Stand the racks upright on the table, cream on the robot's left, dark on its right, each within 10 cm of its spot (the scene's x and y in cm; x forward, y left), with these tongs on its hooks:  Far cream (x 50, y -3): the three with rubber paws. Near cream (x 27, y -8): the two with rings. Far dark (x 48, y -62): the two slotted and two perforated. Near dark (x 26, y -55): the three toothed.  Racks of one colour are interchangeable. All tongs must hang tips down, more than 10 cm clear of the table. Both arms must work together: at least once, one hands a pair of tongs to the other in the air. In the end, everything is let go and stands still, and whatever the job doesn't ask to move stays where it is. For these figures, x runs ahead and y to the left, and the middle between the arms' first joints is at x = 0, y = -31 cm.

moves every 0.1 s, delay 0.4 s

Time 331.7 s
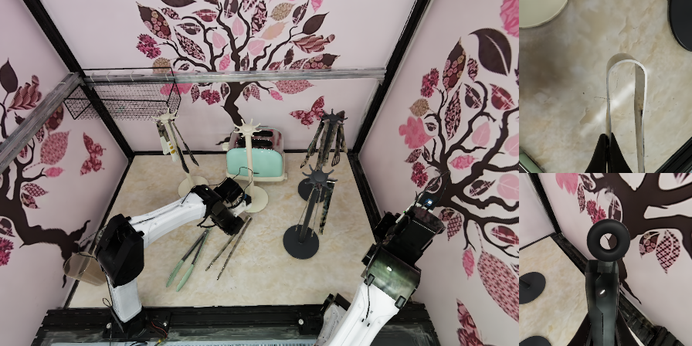C551 R595638325559548565575499433018 L480699348534594500572475435003

L544426515514514467498
L542426513515515467498
L540427512515516468498
L537429510516516469498
L535429510517517470498
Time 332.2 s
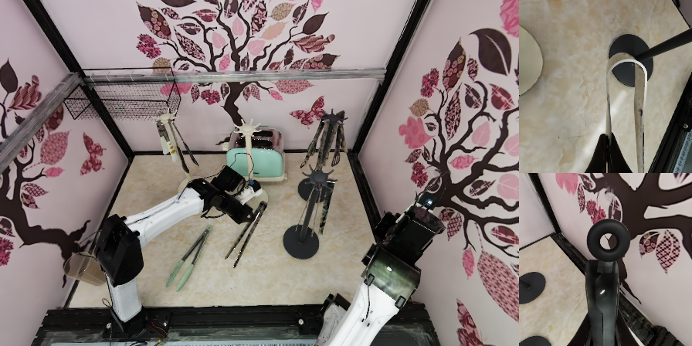C551 R595638325559548565575499433018 L495684353562579501554459426003

L531431507518517471498
L528431506518517471498
L524431503520518471498
L522429501521518472498
L519429499522518472498
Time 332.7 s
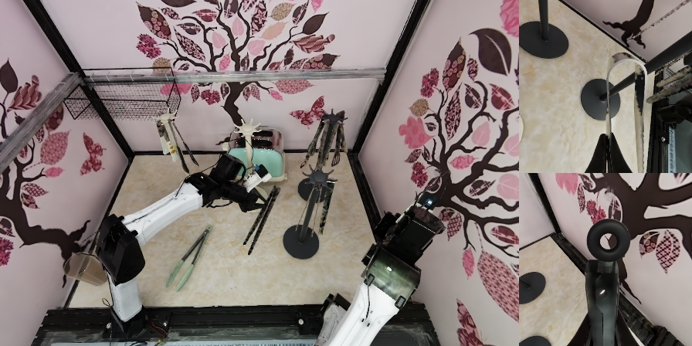C551 R595638325559548565575499433018 L506669356581559499531455416003

L517429497523518473498
L512431495524518474498
L509432494525518474498
L505434493526517475498
L503436491527517475498
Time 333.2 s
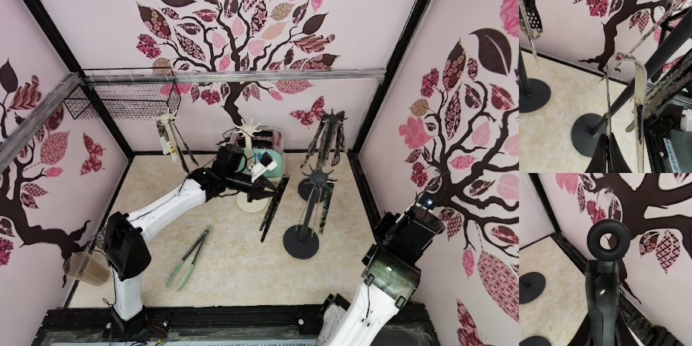C551 R595638325559548565575499433018 L516652358594534490503465406003

L504446490523513480498
L505456490518510484498
L505465490514507488498
L506471490512506490498
L507473490511505492498
